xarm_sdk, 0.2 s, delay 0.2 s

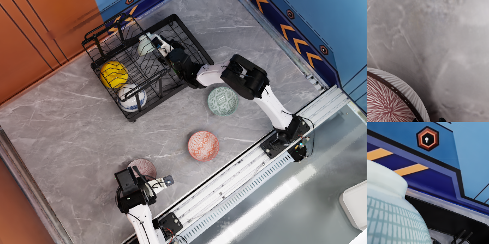R 587 -148 96, 97 -12 -20, -2 -90 43, 10. L 157 226 49, 18 -31 -94, -95 20 -24, 15. Camera -53 215 1426, 23 -17 -96, -60 -80 0
right.set_servo_cartesian([586.5, -147.9, 96.3, 114.5, -61.6, 61.4])
right.set_gripper_position(94)
left.set_servo_cartesian([156.5, 226.2, 48.9, -165.3, -14.9, -105.9])
left.set_gripper_position(134)

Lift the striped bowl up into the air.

right.set_servo_cartesian([595.9, -126.2, 95.4, 111.7, -61.6, 62.2])
right.set_gripper_position(0)
left.set_servo_cartesian([156.8, 226.4, 48.9, -165.3, -14.8, -105.9])
left.set_gripper_position(127)
